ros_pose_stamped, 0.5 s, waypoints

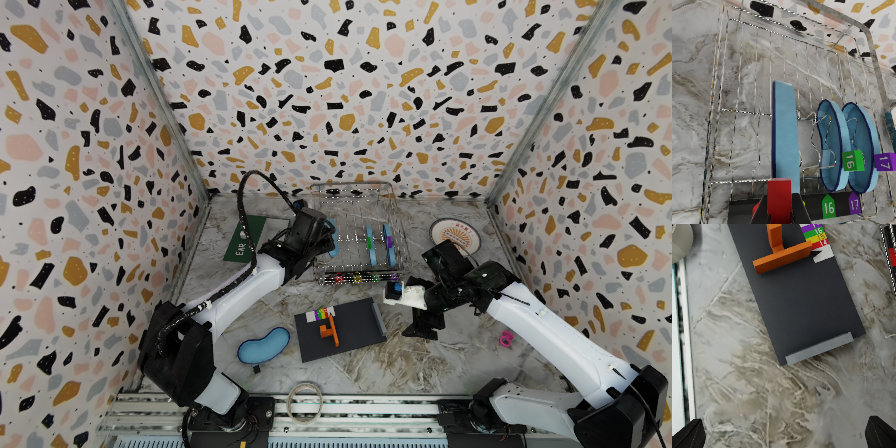R 184 -112 182, 5 49 -87, 100 -10 0, 90. L 395 98 213, 74 -26 -62, 6 -90 44, 10. Camera -110 67 870, 64 -1 -77, 1 -100 2
right_pose: {position: {x: 0.1843, y: -0.1121, z: 0.1825}, orientation: {x: -0.717, y: -0.650, z: -0.188, w: 0.171}}
right_gripper: {position: 0.0900}
left_pose: {position: {x: 0.3954, y: 0.0982, z: 0.2130}, orientation: {x: 0.892, y: 0.117, z: 0.390, w: 0.196}}
left_gripper: {position: 0.0105}

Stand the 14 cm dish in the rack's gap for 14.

right_pose: {position: {x: 0.1841, y: -0.1123, z: 0.1823}, orientation: {x: -0.717, y: -0.650, z: -0.188, w: 0.171}}
left_pose: {position: {x: 0.4277, y: 0.0991, z: 0.2016}, orientation: {x: 0.896, y: 0.115, z: 0.384, w: 0.192}}
left_gripper: {position: 0.0000}
